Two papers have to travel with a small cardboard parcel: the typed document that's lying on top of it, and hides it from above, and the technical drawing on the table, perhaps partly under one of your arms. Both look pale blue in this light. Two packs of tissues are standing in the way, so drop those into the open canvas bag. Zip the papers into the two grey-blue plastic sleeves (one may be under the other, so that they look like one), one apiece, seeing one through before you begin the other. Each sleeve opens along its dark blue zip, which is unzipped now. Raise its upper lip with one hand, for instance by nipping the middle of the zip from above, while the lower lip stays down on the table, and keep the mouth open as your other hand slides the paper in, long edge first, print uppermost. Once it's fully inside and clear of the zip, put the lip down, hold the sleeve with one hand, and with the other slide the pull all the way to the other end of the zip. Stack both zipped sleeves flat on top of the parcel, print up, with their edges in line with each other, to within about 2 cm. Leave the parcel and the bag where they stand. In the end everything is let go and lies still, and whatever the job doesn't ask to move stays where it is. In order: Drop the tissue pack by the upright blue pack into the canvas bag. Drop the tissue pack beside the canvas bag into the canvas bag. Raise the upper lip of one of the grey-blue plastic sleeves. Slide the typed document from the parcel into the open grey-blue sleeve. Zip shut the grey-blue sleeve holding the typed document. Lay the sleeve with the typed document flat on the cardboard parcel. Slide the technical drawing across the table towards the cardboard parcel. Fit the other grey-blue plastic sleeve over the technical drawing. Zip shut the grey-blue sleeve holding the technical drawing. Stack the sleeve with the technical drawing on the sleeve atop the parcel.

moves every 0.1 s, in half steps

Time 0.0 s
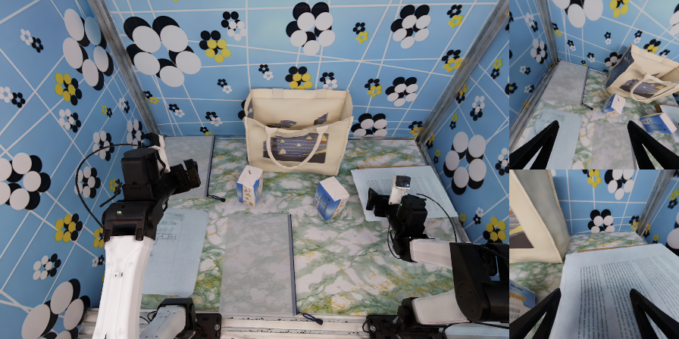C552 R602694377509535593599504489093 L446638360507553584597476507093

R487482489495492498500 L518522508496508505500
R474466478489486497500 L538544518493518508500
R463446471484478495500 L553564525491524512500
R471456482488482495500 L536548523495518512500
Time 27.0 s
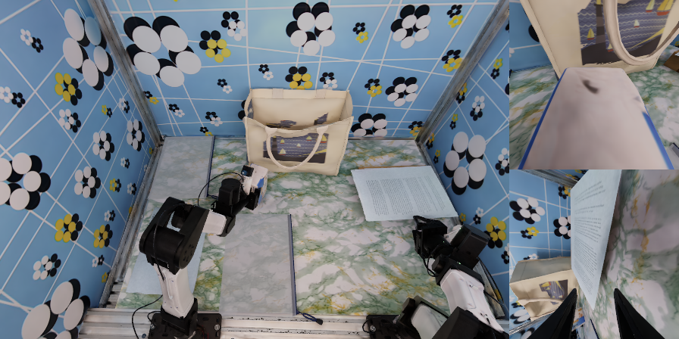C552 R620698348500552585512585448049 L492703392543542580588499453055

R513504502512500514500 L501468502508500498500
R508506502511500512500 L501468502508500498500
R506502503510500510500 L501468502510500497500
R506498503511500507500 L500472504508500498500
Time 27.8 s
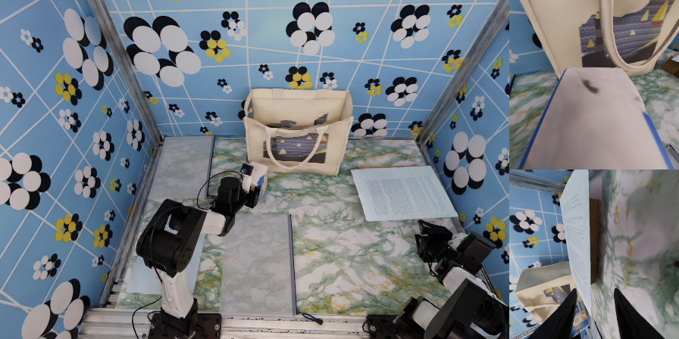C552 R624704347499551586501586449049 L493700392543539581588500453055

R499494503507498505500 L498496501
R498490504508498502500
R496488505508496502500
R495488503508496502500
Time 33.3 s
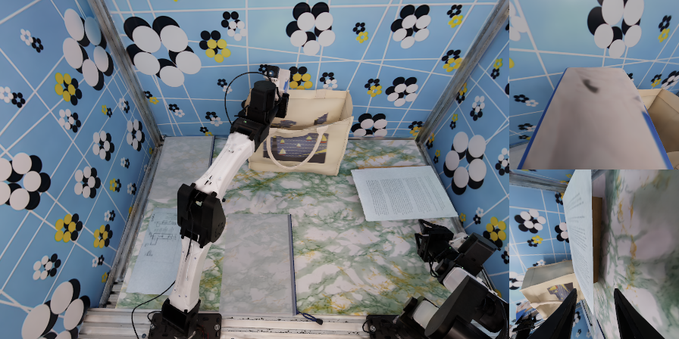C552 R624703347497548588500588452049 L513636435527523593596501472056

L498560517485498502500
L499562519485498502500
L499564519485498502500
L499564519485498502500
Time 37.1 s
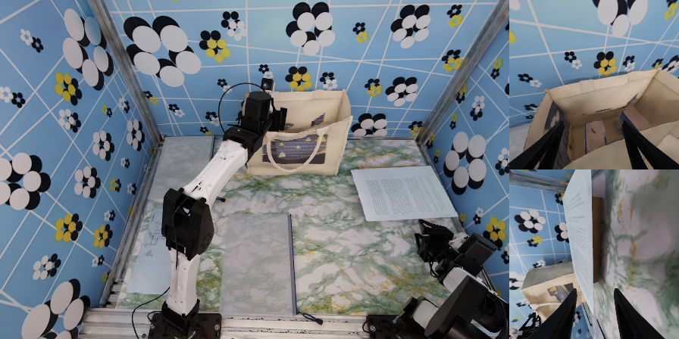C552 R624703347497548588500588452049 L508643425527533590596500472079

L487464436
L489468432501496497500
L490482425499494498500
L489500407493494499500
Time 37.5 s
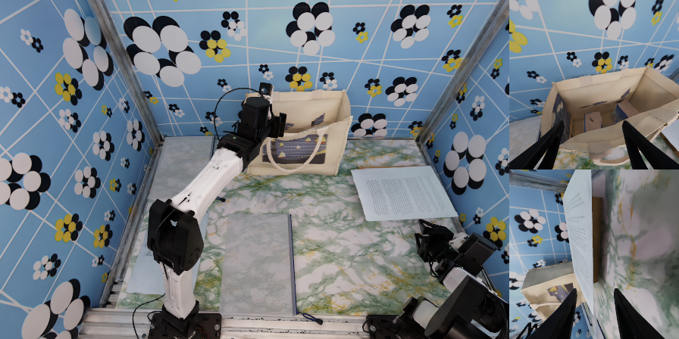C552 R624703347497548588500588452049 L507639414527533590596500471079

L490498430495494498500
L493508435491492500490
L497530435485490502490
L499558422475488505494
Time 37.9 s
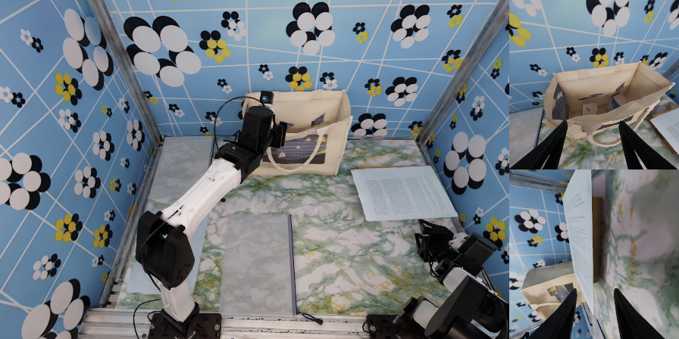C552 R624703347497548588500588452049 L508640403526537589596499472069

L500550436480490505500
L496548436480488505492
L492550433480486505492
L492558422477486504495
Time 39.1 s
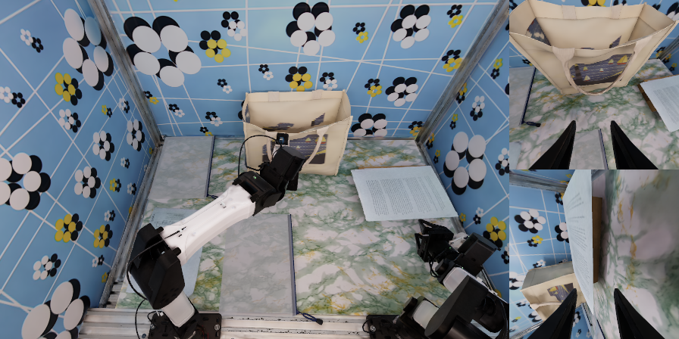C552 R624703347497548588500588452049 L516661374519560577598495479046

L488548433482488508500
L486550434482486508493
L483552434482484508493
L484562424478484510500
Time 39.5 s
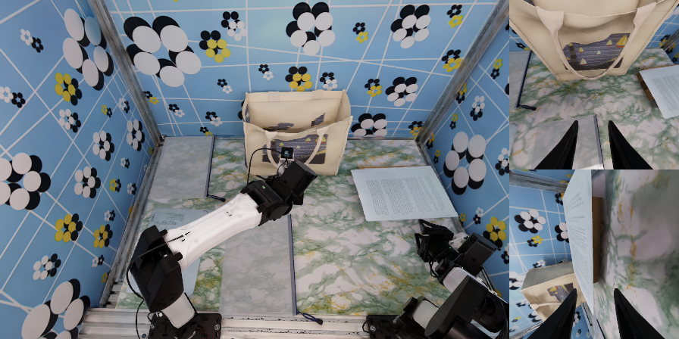C552 R624703347497548588500588452049 L518667365517567572598494482040

L482554436483488510500
L481556437481486511492
L480562436482486513492
L484572427478486515500
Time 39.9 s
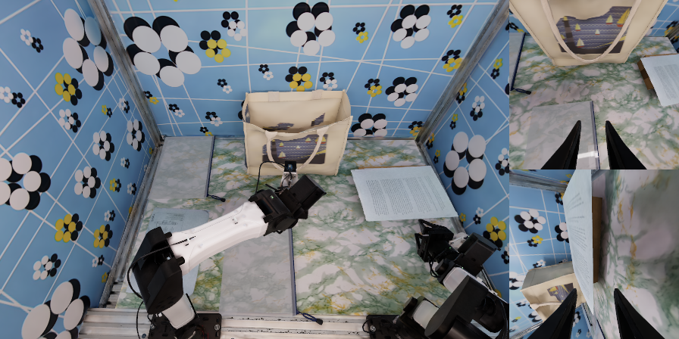C552 R624703347497548588500588452049 L520672357516572568599492485033

L482566439483488514500
L481572442483488514500
L480578440482486517500
L484588431480488518500
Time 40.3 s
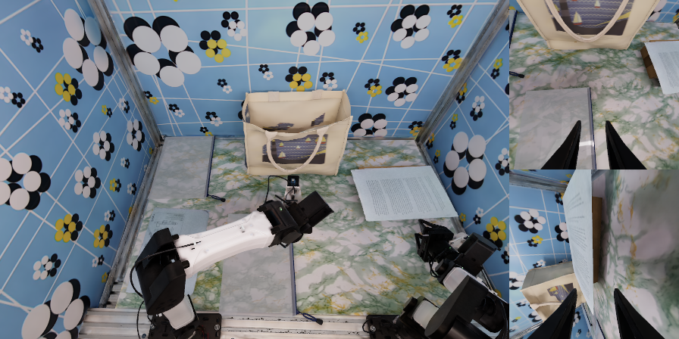C552 R624703347497548588500588452049 L522680347514578561599492488032

L482574444485490518500
L478576446484490516495
L479576443484488516495
L482584436481490515500
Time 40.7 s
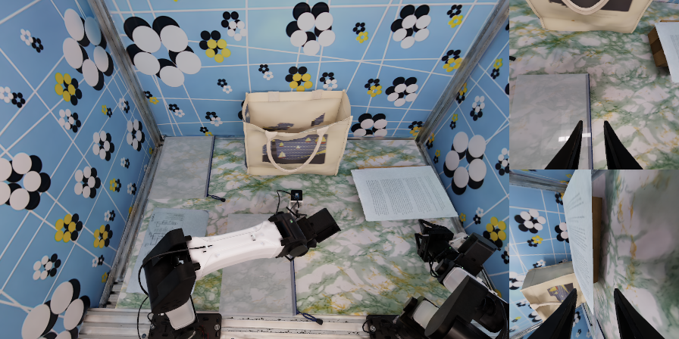C552 R624703347497548588500588452049 L524688339511582557599493491028

L481576442484492516500
L478568448484492516500
L476558458487492514500
L476556461488492516500
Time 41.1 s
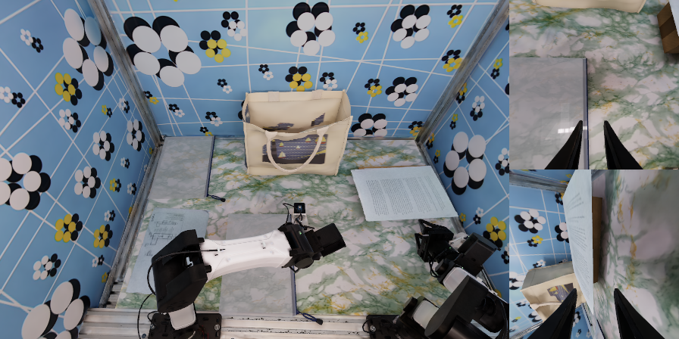C552 R624703347497548588500588452049 L526695332510585552600493494028

L474554462488494516500
L474548466491494517500
L470544471491496517500
L471542473493496516500
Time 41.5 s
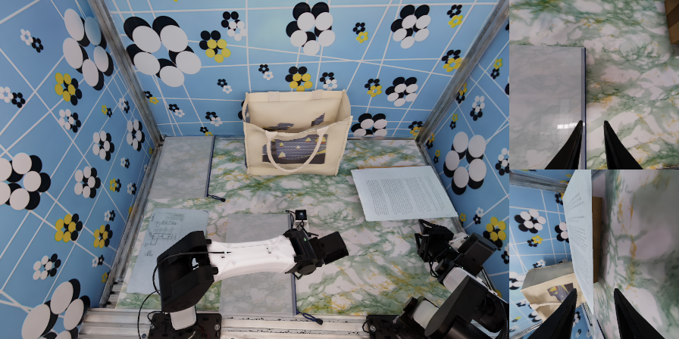C552 R624703347497548588500588452049 L527698328509587549600493495028

L470540476494496517500
L470540476494496517500
L471538477494496517500
L470534480495498516500
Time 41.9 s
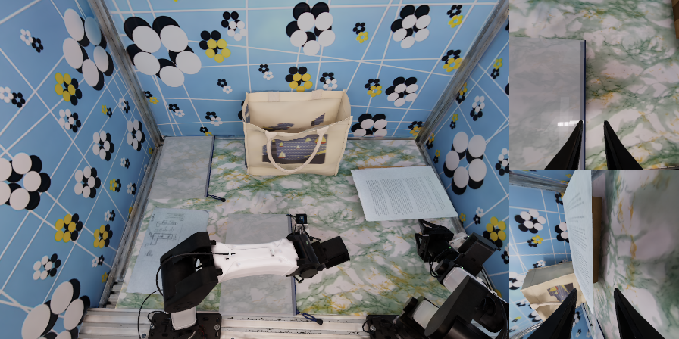C552 R624703347497548588500588452049 L527701326508588547600493496028

L468530484495498516500
L467526487495498516500
L468524488497498515500
L467524491497498515500
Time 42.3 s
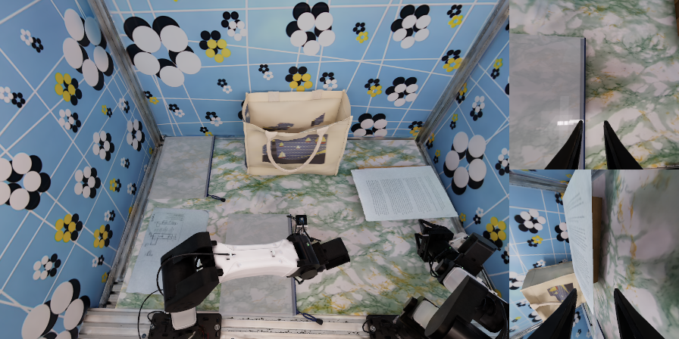C552 R624703347497548588500588452049 L527701326508588547600493496028

L467524491498498517500
L471520493497498515500
L479512496500500512500
L485506497499500507500
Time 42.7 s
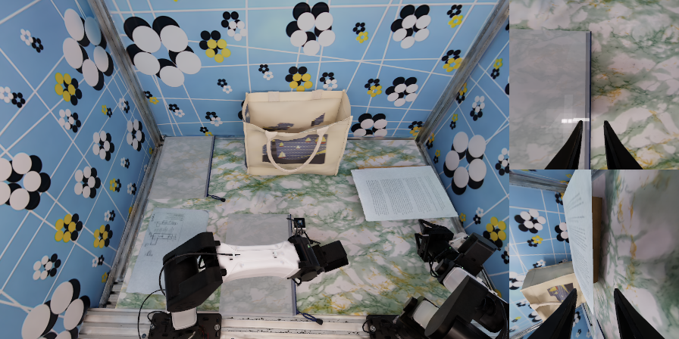C552 R624703347497548588500588452049 L525704325503589545600498497028

L491500500
L497498502
L499496503
L500496504
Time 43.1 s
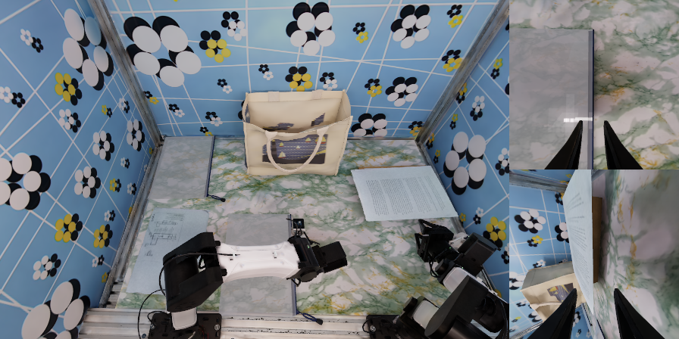C552 R624703347497548588500588452049 L524704324502589545600500497028

L502496503
L502496503
L501496502
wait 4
R500504516 L502528499
R498510533 L501558497
R502508531 L501556497
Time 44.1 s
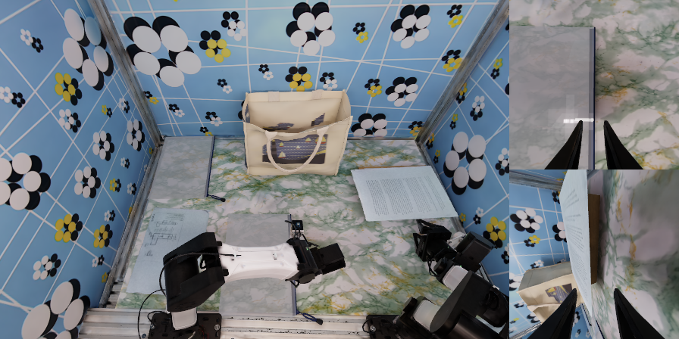C552 R623705349496550587500587450049 L522708324501589545600500497028

R505502541 L503564498
R513492550508506498500 L511564499
R510496561508504498500 L511560499
R513494568510504497500 L511552499
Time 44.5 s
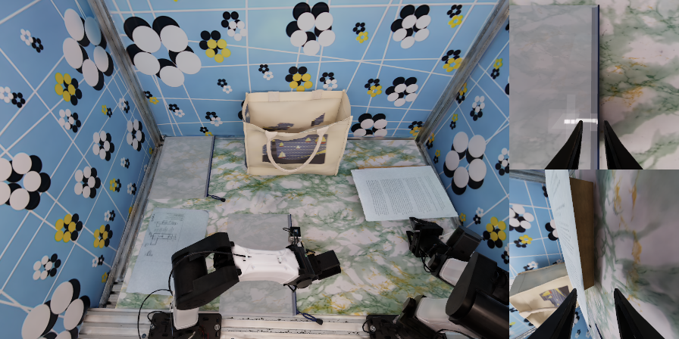C552 R621709354494552585499585448049 L521717324500589545600502497028

R517482555510506494500 L513540499
R518476540512506493500 L513536499
R517474525510506494500 L509528500
R514480520508504498500 L509526500
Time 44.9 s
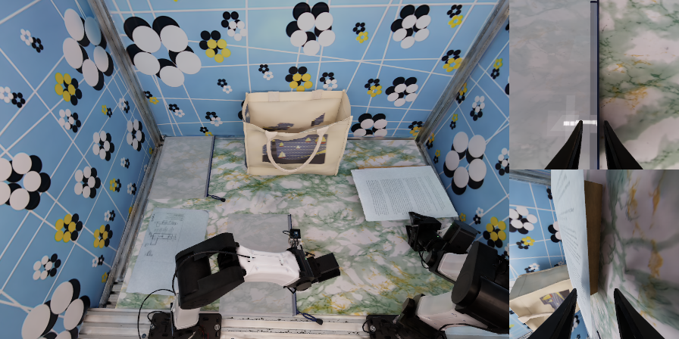C552 R623709358496550587500587450049 L522719324500588547600501497028

R509484516506502499494 L508526498498500497494
R507486517504502500494 L509526495496500498494
R505488513504502500489 L509526495496500498489
R502492508502500499489 L510526494495500496489
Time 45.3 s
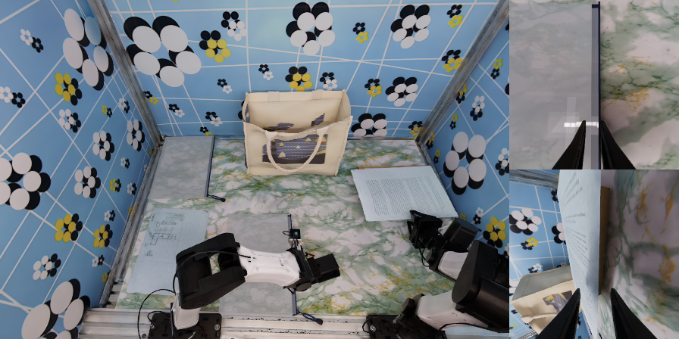C552 R623707359497548588500588452037 L522719325500587548600502497017

R501498502500500500489 L512524493495500496490
R500500500500500500489 L508524491492500498492
R500502500500500500489 L506524490492500498494
R499502498500500500489 L500524488491500500495
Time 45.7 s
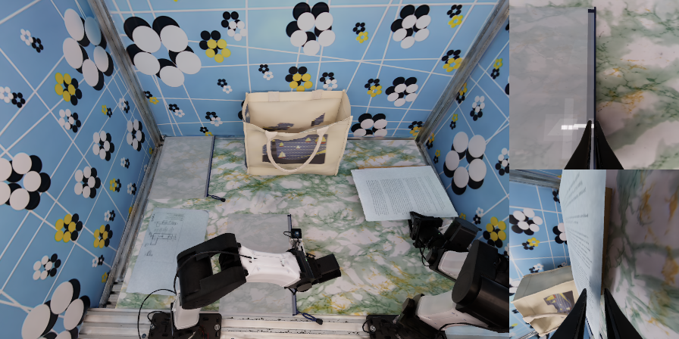C552 R624707360497547588500588453020 L523719325501587550600500497005

R499502498500500500489 L501524486491500500500
R499502498500500500490 L501524486491500500500
R499502498500500500493 L499524487491500500500
R499502498500500500495 L500524488491500500504
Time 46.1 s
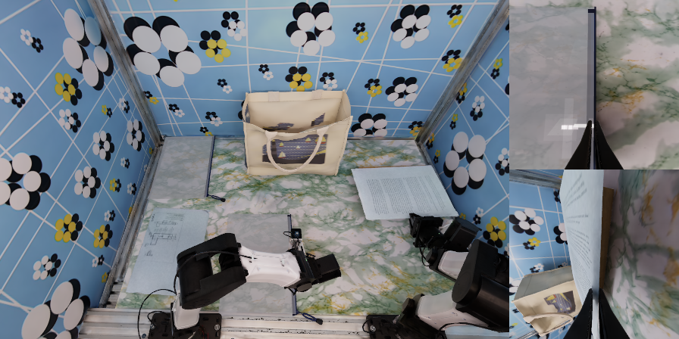C552 R624706360498547588501589453006 L523719325501587550600500497004

R498504497498500501495 L500524488491500500500
R497508495 L500524488491500500500
R497510495 L500524488491500500500
R497510495 L500524488491500500500
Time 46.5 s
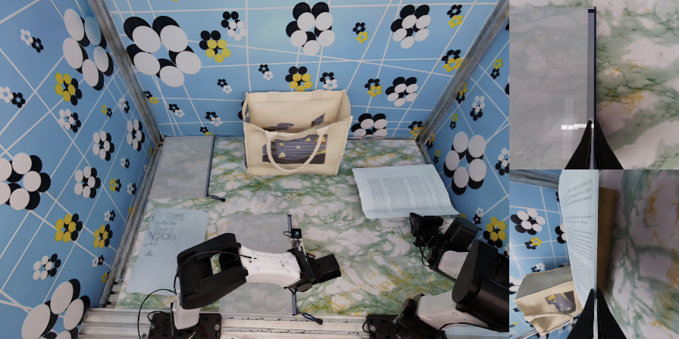C552 R624706360498546589501589454003 L523719325501587550600500497005

R497510495 L500524488491500500500
R497492490497498502504 L499516487491500500500
R497474486498496504500 L500508488491500500500
R498456480499494503500 L500496488491500500500
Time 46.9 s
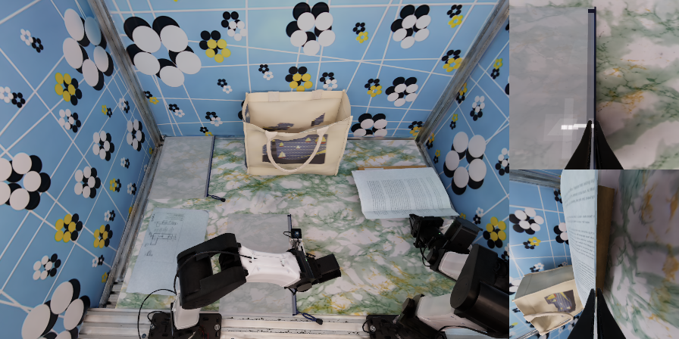C552 R623705359497547588501588453002 L523719325501587550600500497005

R499442482503492501500 L500484488491500500500
R501436486504490500500 L502462487490500494500
R498434488506488499500 L505442488491500484500
R498434488506488499500 L505422488490502478500
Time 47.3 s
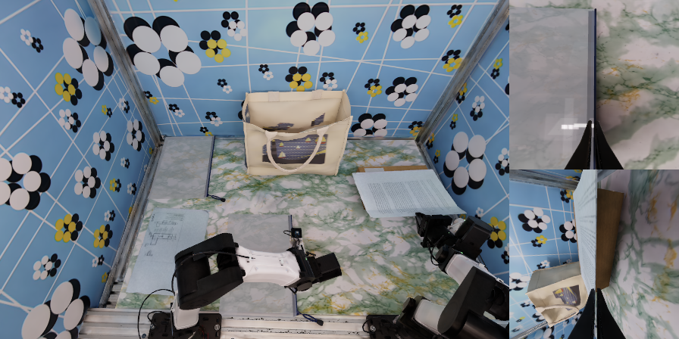C552 R624696356495547588500588453002 L524717324504588548600497497005

R495434487506488499500 L504408491491502473500
R495436487506488499500 L496430493495500482500
R496440489506488499500 L490458494496500493500
R495446491505490497500 L487482494
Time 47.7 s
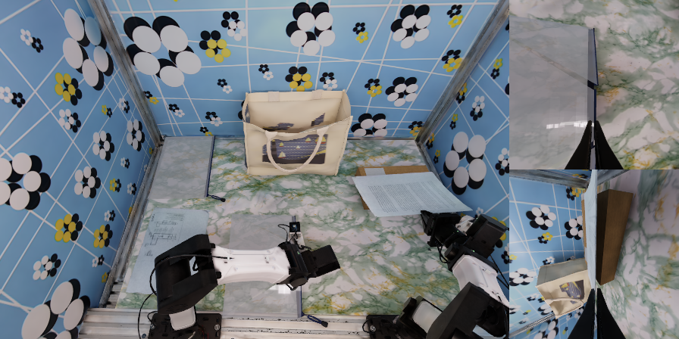C552 R624689354492546588500589454002 L525708324513588546599487497005

R495458496507490496500 L488488495
R495460496507492496500 L489486497
R499460498509492495500 L490486499
R502454499510494494500 L490486499
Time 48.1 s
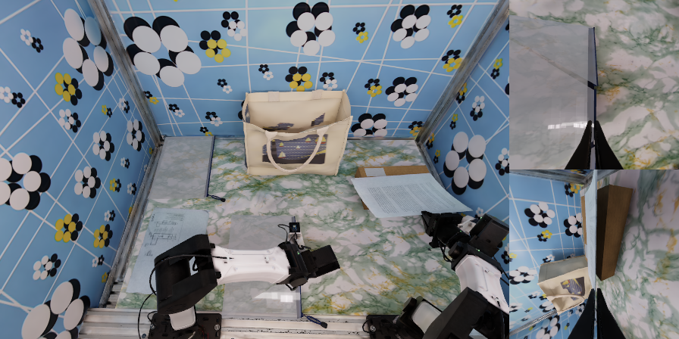C552 R623688352490547587500588452002 L525708323513588546599487497005

R503450501512492493500 L490486499
R503450501512492493500 L491490500
R503450501512492493500 L494494501
R501456502511494491500 L496498500
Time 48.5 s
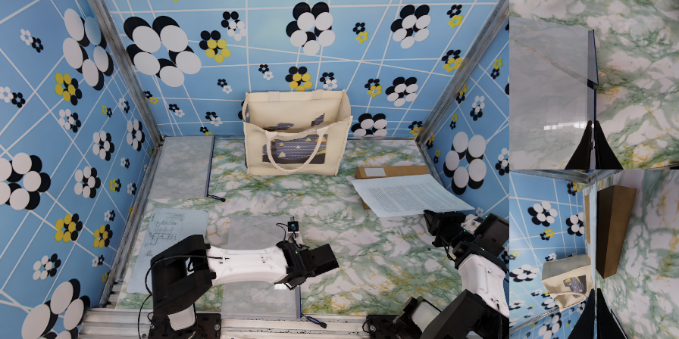C552 R623685352488547588500588453002 L524706323513588545599486498005

R502462503511494491500
R502466503511496491500
R503466505511496491500
R504466507511496491500
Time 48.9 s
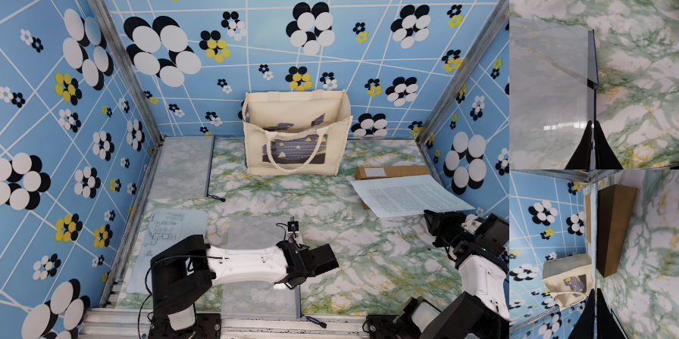C552 R623684352488546588500588453002 L524706323513588545599486498005

R504466507511496491500
R506470506509496492500
R505478504508498493500
R502488503
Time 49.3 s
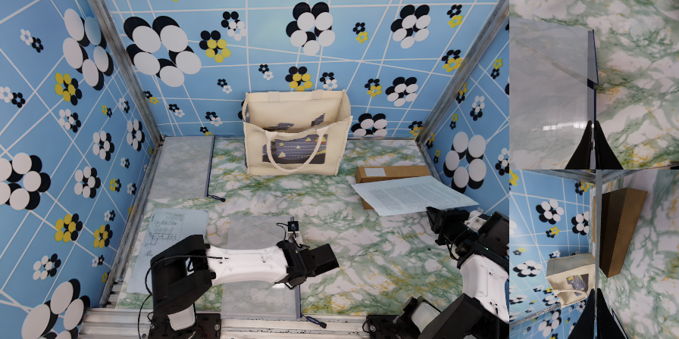C552 R623681352488544589504590456002 L524706323513588545599487497005

R501496502
hold
hold
hold
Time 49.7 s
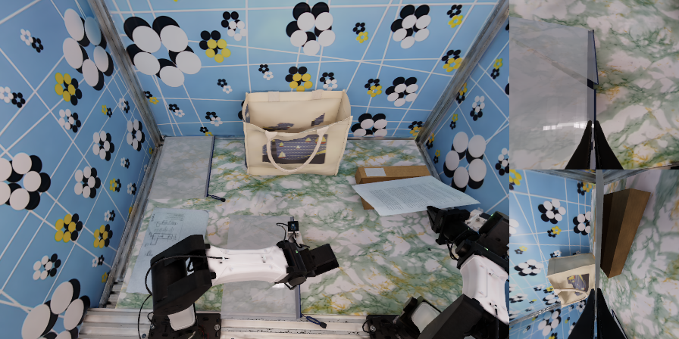C552 R623680352488543590505590458002 L524706323513588545599487497004

hold
hold
hold
R499504498
R478504490499484503500 L499500514502506499500
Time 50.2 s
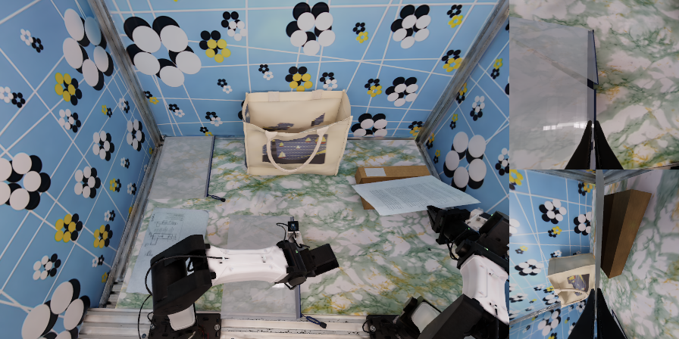C552 R623680352488542590505591458002 L524706323513588545599487497004

R459504480499470503500 L498500529502510499500
R439506470498456504500 L498500549503520498500
R430504466498448504500 L502502564504528495500
R423502466498444504500 L507504569503536494500
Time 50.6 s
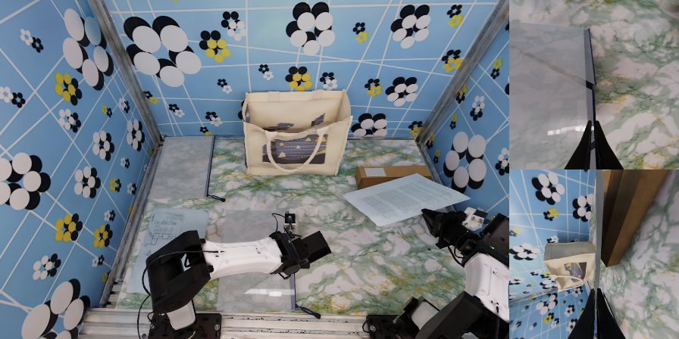C552 R617680349473542586514591460002 L520707330511589544599492491005

R420506460497444506500 L518502572505540488500
R416506458498442508500 L542498566505534476500
R414504454498442508500 L553498557504528470500
R413502453499442510500 L557498539503520464500
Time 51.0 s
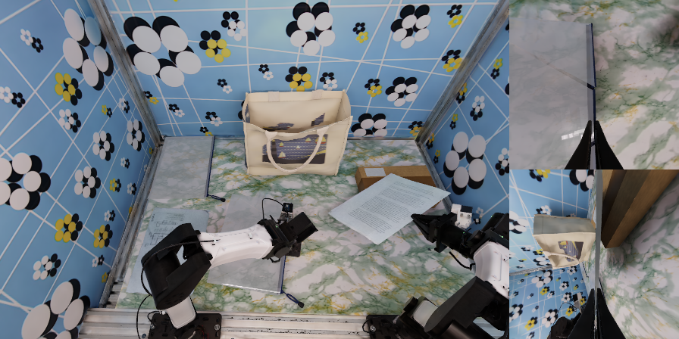C552 R608681345452544576526590464002 L518709339517590540597491478005

R411498452499444510500 L555500528501512461500
R411500452497444511500 L548500516501508465500
R412500454498444513500 L549494514502504467500
R419506454498444513500 L550486511504504470500
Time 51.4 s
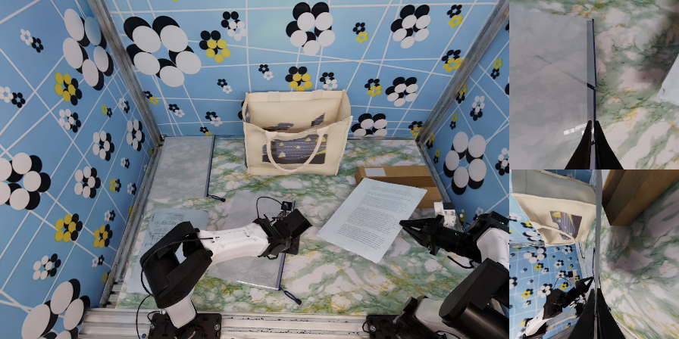C552 R599683341433544560535590473002 L518711341523589539596487475005

R424510456496444514500 L548484512503502473500
R429528460494450510500 L545484511503500473500
R433546462494456506500 L543484510504500475500
R440558463492464502500 L539486512503500477500
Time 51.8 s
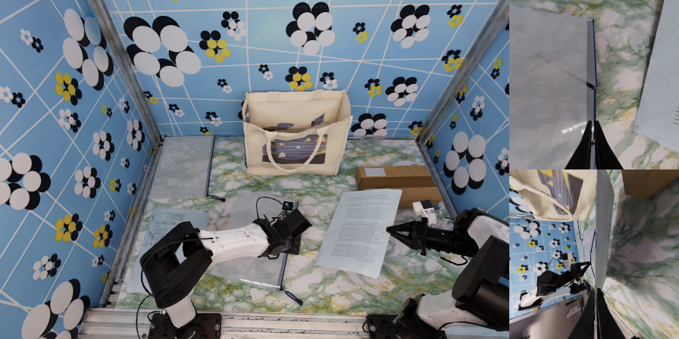C552 R590688338420543542540590484002 L520711341526589538595483473004

R449576462488468502500 L535484512504498479500
R459588468487470501500 L530484513504498482500
R467588475487472498500 L523486512505498485500
R476582477490482499500 L516490512506498490500
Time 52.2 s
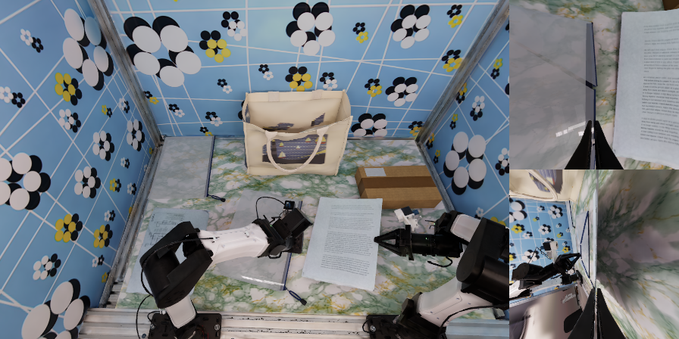C552 R584700336416545529544589488002 L523710341532587538594477473005

R481570479490490499500 L510492510504498495500
R485560478489496501500 L505494509
R486538480489496501500 L501496506
R486532480487498505500 L501496506
